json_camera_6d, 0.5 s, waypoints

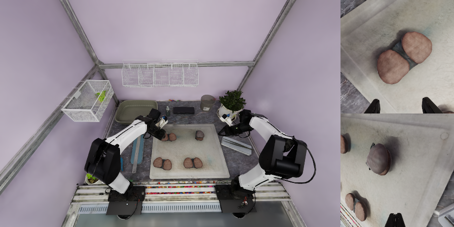R 342 141 760, -57 40 72, 81 14 56, 0. L -64 150 769, 31 45 84, 80 34 -49, 48. Camera 795, -1 -63 -77
{"right": {"position": [0.342, 0.141, 0.760], "rotation": [-0.123, -0.908, 0.401, 0.814, 0.139, 0.564], "gripper": 0.000}, "left": {"position": [-0.064, 0.150, 0.769], "rotation": [0.504, -0.825, 0.256, 0.804, 0.340, -0.487], "gripper": 0.048}}

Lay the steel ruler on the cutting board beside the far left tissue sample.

{"right": {"position": [0.341, 0.140, 0.760], "rotation": [-0.124, -0.908, 0.399, 0.814, 0.137, 0.564], "gripper": 0.000}, "left": {"position": [-0.196, 0.157, 0.751], "rotation": [0.069, -0.871, 0.486, 0.996, 0.034, -0.081], "gripper": 0.048}}
